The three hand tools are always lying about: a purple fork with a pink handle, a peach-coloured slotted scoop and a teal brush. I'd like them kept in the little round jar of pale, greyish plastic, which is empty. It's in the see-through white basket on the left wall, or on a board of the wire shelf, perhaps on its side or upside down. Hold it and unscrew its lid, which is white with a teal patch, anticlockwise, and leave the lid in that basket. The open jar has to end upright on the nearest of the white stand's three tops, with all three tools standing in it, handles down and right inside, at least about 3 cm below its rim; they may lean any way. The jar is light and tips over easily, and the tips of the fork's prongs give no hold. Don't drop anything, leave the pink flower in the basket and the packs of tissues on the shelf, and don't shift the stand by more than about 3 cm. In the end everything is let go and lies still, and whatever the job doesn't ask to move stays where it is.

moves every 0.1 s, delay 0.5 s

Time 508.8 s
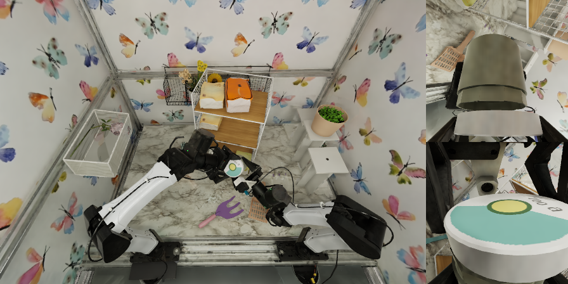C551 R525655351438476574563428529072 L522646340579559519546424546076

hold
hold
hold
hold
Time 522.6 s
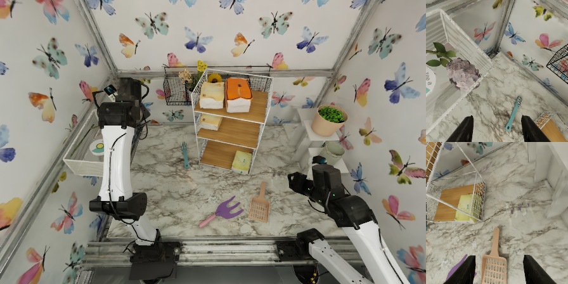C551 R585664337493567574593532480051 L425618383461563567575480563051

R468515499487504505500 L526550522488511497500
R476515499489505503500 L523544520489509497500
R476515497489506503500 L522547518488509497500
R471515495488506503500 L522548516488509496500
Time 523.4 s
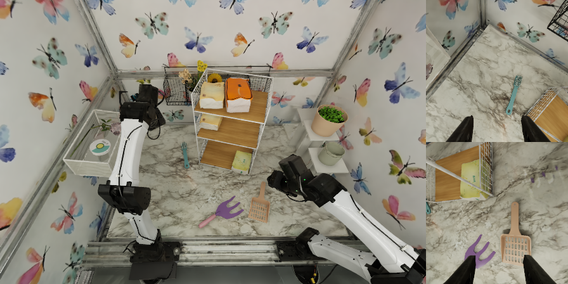C551 R565673337484584552589535472051 L437638391476577559585488551051

R463518488486507502500 L520556509486508496500
R472516489488506501500 L517551508487507496500
R474517488488508500500 L518553506487507496500
R472517487488509500500 L518553505487507496500
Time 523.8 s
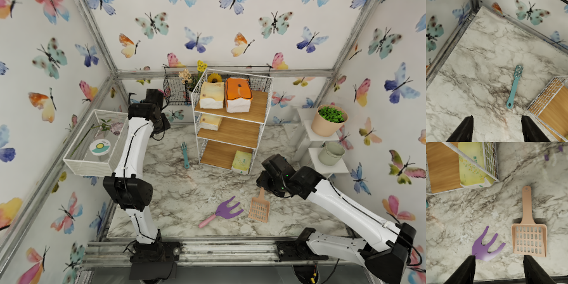C551 R554678337483589542588533465051 L441649394482584551588491547051

R466520484486509499500 L519558504485508496500
R475519486488508499500 L517552503487507497500
R476519485488509498500 L519553502486507497500
R474519484488510498500 L520553501486508496500
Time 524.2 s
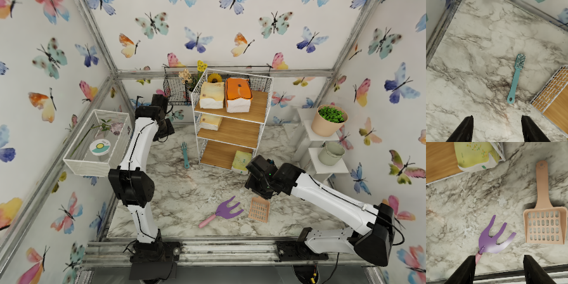C551 R543682335482593532585531458051 L444661395487589543590493543051

R467522482487510497500 L522557501485508496500
R477520483489509497500 L519551499487507497500
R479521482488510496500 L522550499487508498500
R477521482488511496500 L524550500487509498500
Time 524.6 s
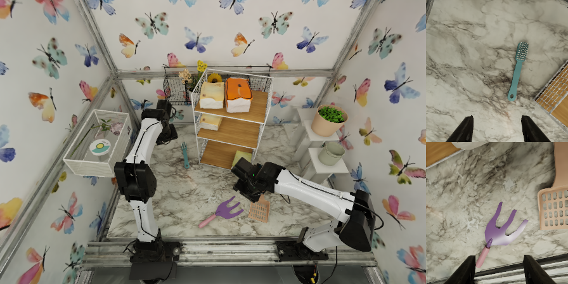C551 R532687332483596523582527450051 L446673396491594534592495539050

R471524480487512495500 L527553502486511498500
R480522481488510494500 L523546501488509498500
R486521481489510494500 L521536500491508499500
R490518483490510493500 L518526499493506499500
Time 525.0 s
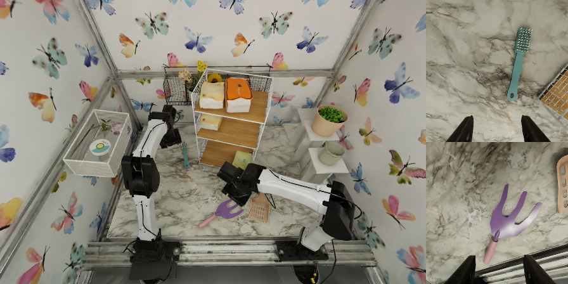C551 R521692328484598514578521441051 L450684398495597525594496534050

R491518483491509493500 L517522500494506499500
R494518484491508493500 L516523499494505499500
R499516485492507492500 L514524496493504500500
R501514487493505493500 L513523495493504500500
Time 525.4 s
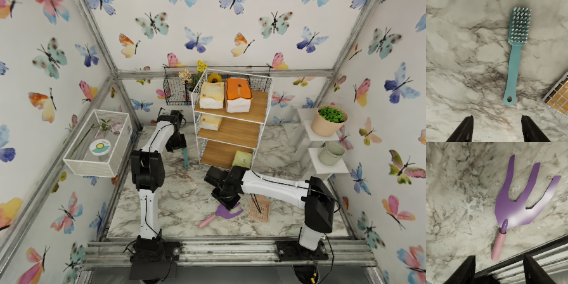C551 R510697325485599506573515433051 L455696399498599515596498526050

R502512488494504493500 L512521495493503500500
R504513487495503493500 L510519494494503500500
R504513488495503492500 L509518493494502500500
R504513487495503492500 L508518493494502500500
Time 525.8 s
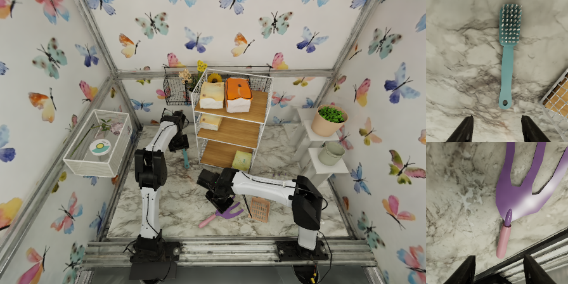C551 R504701323486599501567510427051 L458699400499599514598498522050

R504513488495503492500 L508518492494502500500
R508511489495503492500 L508518492494502500500
R510510491496502493500 L508518492494502500500
R512509491496501493500 L507516492494501500500
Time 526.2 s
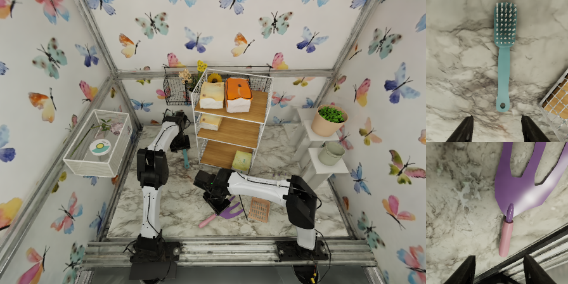C551 R501702321486599498564508424051 L459701401499599514598498520050

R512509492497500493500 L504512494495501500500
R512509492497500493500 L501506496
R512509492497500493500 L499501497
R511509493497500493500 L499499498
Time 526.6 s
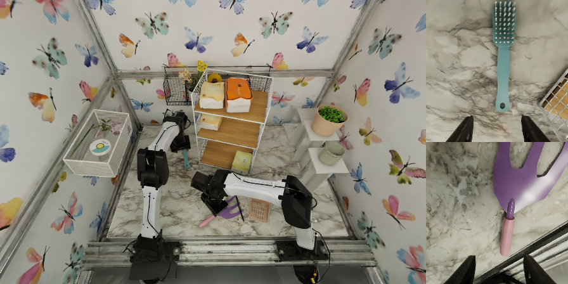C551 R499704320487599496562506422051 L460702401499599513598499520050

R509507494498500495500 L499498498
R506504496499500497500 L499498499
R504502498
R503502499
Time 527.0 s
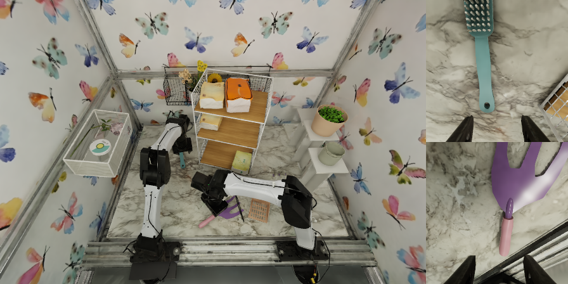C551 R500704320488599496562504422051 L462705400499600509598499518050

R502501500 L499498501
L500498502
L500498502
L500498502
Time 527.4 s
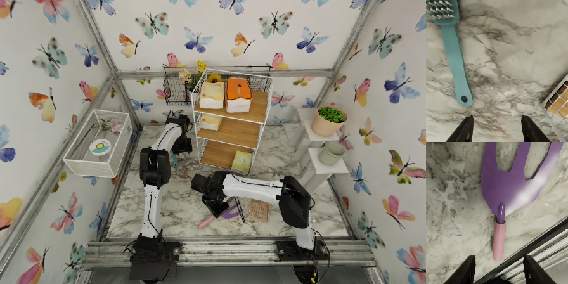C551 R501705318492599494562500422051 L462705399499600508598500518050

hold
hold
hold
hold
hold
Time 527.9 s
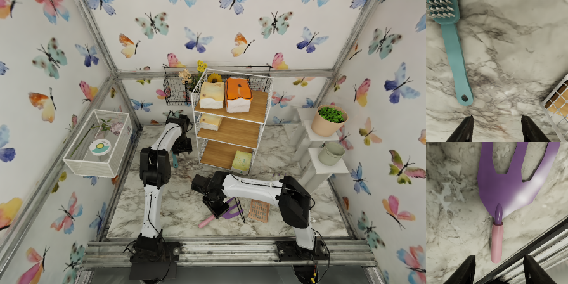C551 R502706318493599493562499422051 L462705399499600508598500518050

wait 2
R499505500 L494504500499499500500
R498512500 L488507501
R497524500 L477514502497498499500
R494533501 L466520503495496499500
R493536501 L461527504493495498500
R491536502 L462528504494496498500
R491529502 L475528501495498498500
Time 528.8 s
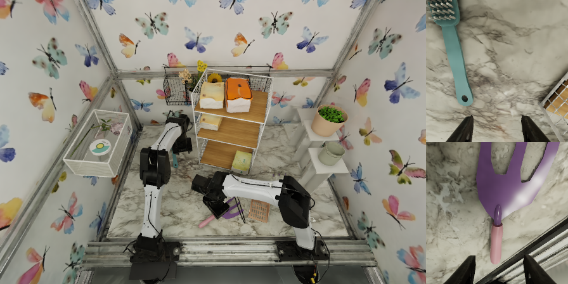C551 R503707318493600493562499422051 L462705400499600509598499518050

R491522502 L486528499497500499500
R492514502 L495525500
R493510502 L499526500
R495508502500499500494 L500521500
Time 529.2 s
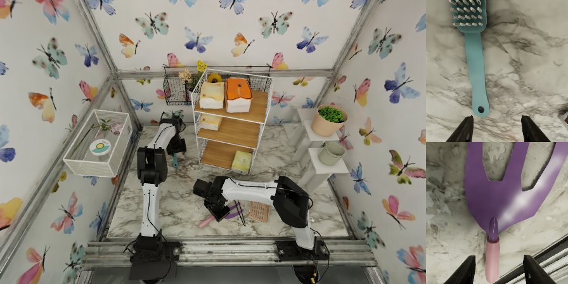C551 R504715317494600492562498422051 L451711401499600504597500523050

R497508501500499500494 L501517500
R497507501500499499488 L501512500500500499494
R497506501500499500488 L501509499500500499494
R497505501500500500488 L500508498499500499488
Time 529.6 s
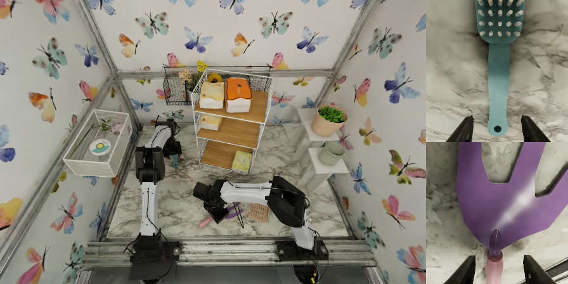C551 R503720317493599493562499422051 L446717401500600501597500524050

R496502501501500501488 L500508497499500499488
R497499501501500501488 L500508497499500500488
R498499501501500501488 L500508497499500500488
R499499501500500500488 L500506498499500500488
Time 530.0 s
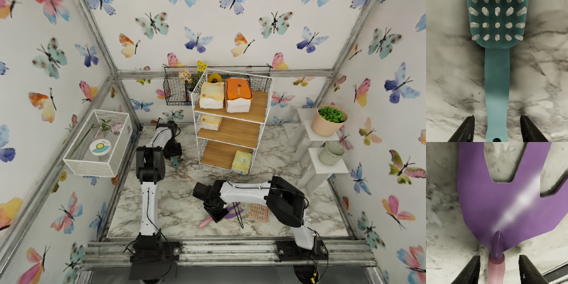C551 R502721317493600493562499422038 L446720402500600501597500524047

R499499501500500500489 L500503500499500500488
R499499501500500500494 L500503500499500500488
R500499500500500500494 L500502500500500500494
R500499500500500500494 L500502500500500500494
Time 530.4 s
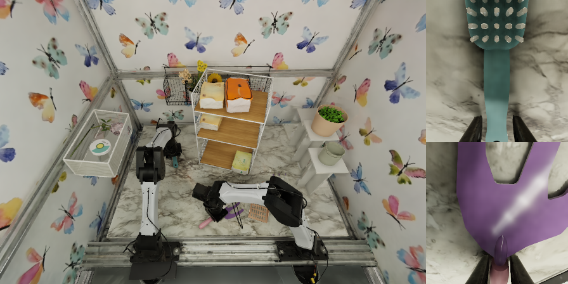C551 R502723317493600493562499422021 L446721402500600501597500524029

R500498500500500500504 L500502500500500500494
R500497500 L500502500500500500504
R501486500
R501475500 L500501500
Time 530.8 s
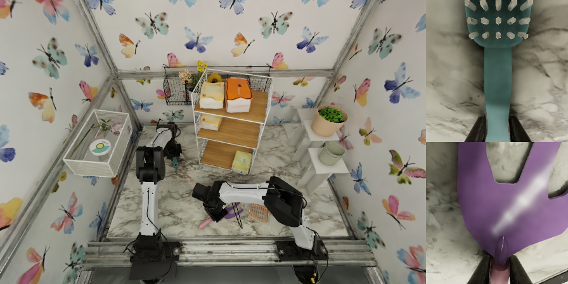C551 R501722317493600493562500422020 L446722401500600501597500524024

R503465500 L500491500
R504459499 L500481500
R507466498 L500476500
R507474498 L500472500
R508484498 L500472498
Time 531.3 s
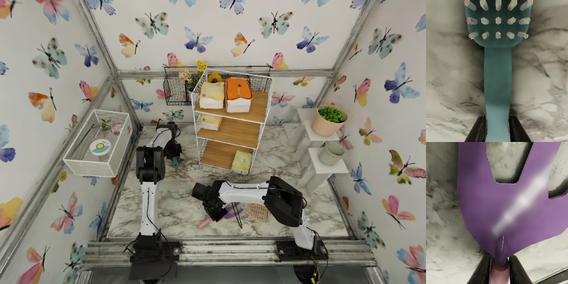C551 R501721318492599494562500422020 L446722401500600501597500524024

R507488498 L499474497
R505488499 L499476496
R504488500 L499476497
R502489500 L500476498
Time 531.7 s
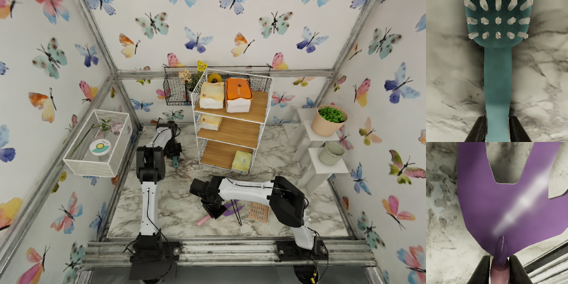C551 R500714318492599494562500422020 L446721402501600501597499524024

R501492501 L500476499
R501496501 L500477499
L500480499
L500483498
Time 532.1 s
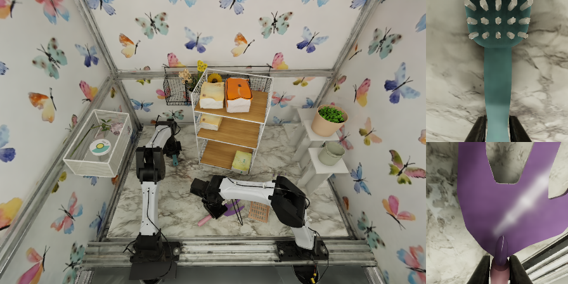C551 R501712318494600493562498422020 L446717402500600500597500524024

L499485497
L499486498
L500485499
L500485499
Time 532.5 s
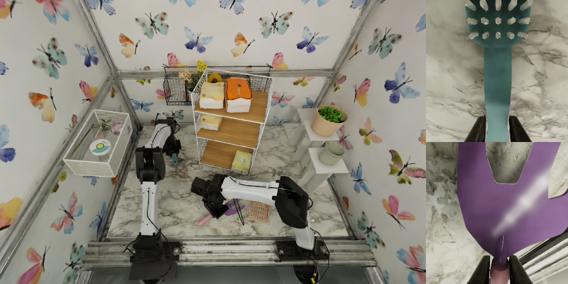C551 R502710317493600493563499422020 L446714402500600500597499524024

L499486499
L500489500
L500490500
L500490501
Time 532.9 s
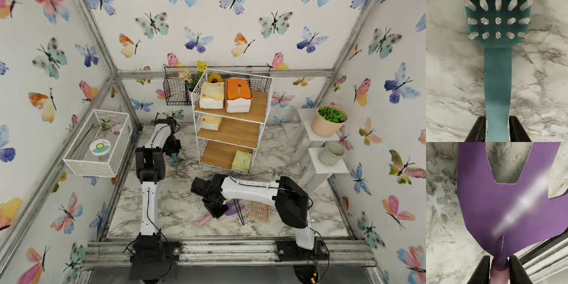C551 R502710317493600493563499422020 L446714402500600500597500524024

L500491502
L500491503
L500492503
L500495502
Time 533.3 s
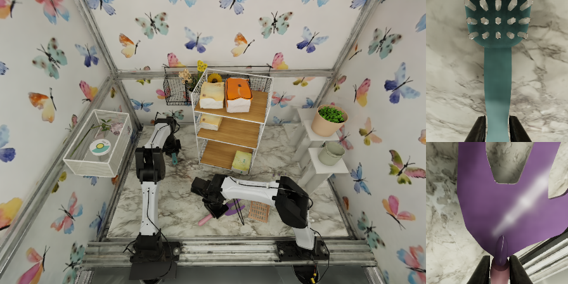C551 R502710317493600493563499422020 L446712401500600499597500524024

hold
hold
L500502499
L500502499
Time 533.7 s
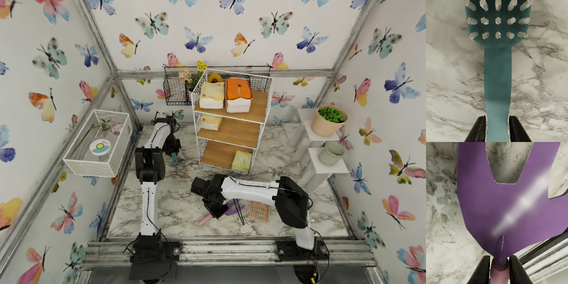C551 R502710317493600493563499422020 L446711401500600500597500524024

L500502499
L499502499
L499502499
L500502499
L500502499
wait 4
R509497503503500498500 L500490499503502498500
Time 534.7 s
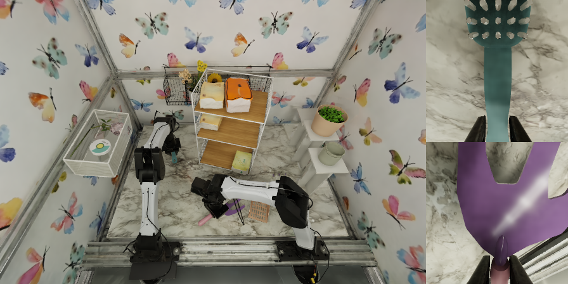C551 R502710317493600493563499422020 L446710401500600501597499524024

R518495506506499496500 L500480497506503497500
R531490510509498493500 L502468493509506496500
R543489511511497490500 L503461494513507495500
R551490513512497488500 L505460494515509494500
R541496510509498489500 L504475498511507495500
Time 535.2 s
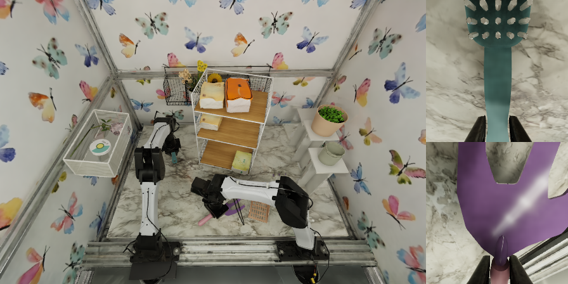C551 R502710317493600494563499422020 L446710401500600500597499524024

R540495511509498489500 L505481499511507495500
R540493514510497489500 L507484498511507495500
R548489516512497489500 L509481493512508495500
R541490513510497490500 L508480498512507496500
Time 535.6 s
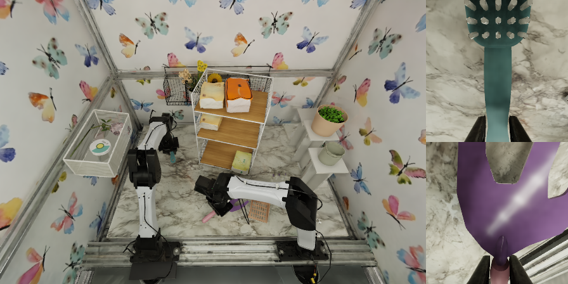C551 R508705320494600503564506424020 L447700397504600508598494519024

R546482518513497490500 L511472498516509494500
R552477523516495490500 L515470494519511493500
R556475524517496490500 L516473490519512493500
R552474523517496491500 L516473494519511493500
